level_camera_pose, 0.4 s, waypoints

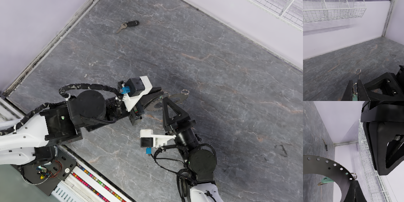R 42 600 166, -43 -10 89, 15 -99 -4, 2. L 14 549 178, 89 18 42, 43 1 -90, 6. Camera 769, 0 96 27, 100 0 0
R510650291457490589515401496002 L504637295589518542543501410006

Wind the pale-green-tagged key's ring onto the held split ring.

R510650291457490590515401496000 L501641294580546538542501409006
